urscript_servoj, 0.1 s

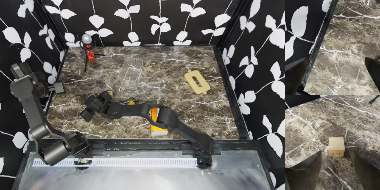R joints 72 140 104 1 17 12, 246 295 49, 52 65 -56, 78 -63 0, 44. L joints 35 67 66 -60 0 17, 228 464 201, 41 28 -87, 34 -93 -14, 86. Camera -152 -13 859, 49 1 -87, 0 -100 -1
servoj([1.2610, 2.4501, 1.8192, 0.0091, 0.3024, 0.2114]) # right
rq_move(125) # right
servoj([0.6074, 1.1613, 1.1520, -1.0449, -0.0040, 0.2885]) # left
rq_move(0) # left

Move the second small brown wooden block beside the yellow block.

servoj([1.2583, 2.4642, 1.8364, 0.0048, 0.2995, 0.2097]) # right
rq_move(121) # right
